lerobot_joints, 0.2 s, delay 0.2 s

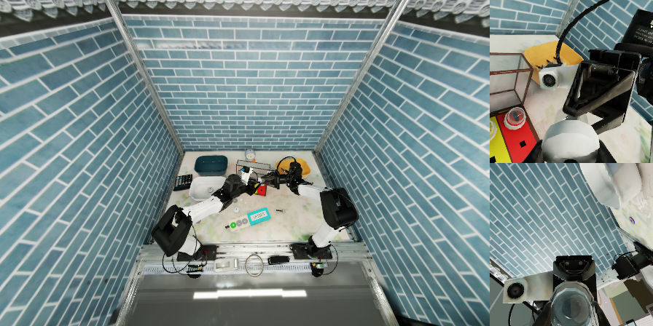R joints 14 100 51 35 -77 108, 329 -54 203, -2 100 -6, -53 -6 -84, 30. L joints -39 86 46 24 20 -24, 313 -21 207, 50 -83 -26, -68 -56 47, 40. Camera -107 61 891, 63 -1 -77, -1 -100 1
{"right_j1.pos": 13.8, "right_j2.pos": 100.3, "right_j3.pos": 51.0, "right_j4.pos": 34.6, "right_j5.pos": -77.0, "right_j6.pos": 107.9, "right_grip.pos": 32, "left_j1.pos": -38.9, "left_j2.pos": 85.9, "left_j3.pos": 45.8, "left_j4.pos": 23.8, "left_j5.pos": 19.6, "left_j6.pos": -24.1, "left_grip.pos": 42}

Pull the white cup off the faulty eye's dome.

{"right_j1.pos": 13.5, "right_j2.pos": 100.0, "right_j3.pos": 50.5, "right_j4.pos": 34.5, "right_j5.pos": -75.8, "right_j6.pos": 108.1, "right_grip.pos": 21, "left_j1.pos": -37.9, "left_j2.pos": 81.1, "left_j3.pos": 43.0, "left_j4.pos": 21.4, "left_j5.pos": 19.6, "left_j6.pos": -23.7, "left_grip.pos": 32}
